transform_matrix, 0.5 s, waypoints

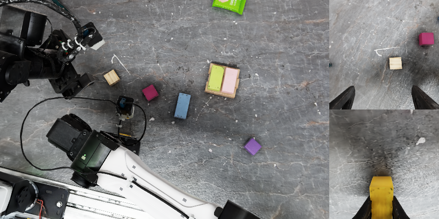R 160 109 29, 17 -1 -98, 3 -100 1, 28. L 315 229 93, 35 -35 -87, -72 -69 -1, 80. Camera 141 0 755, 17 4 -98, 23 -97 0
right matrix: 0.984 0.025 0.174 0.160 0.027 -1.000 -0.005 0.109 0.174 0.010 -0.985 0.029; gripper: 0.028
left matrix: 0.597 -0.720 0.353 0.315 -0.629 -0.694 -0.351 0.229 0.498 -0.012 -0.867 0.093; gripper: 0.080

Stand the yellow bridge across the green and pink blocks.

right matrix: 0.954 0.250 0.167 0.190 0.248 -0.968 0.037 0.080 0.170 0.006 -0.985 0.084; gripper: 0.000
left matrix: 0.598 -0.720 0.353 0.315 -0.629 -0.694 -0.351 0.229 0.498 -0.012 -0.867 0.093; gripper: 0.081
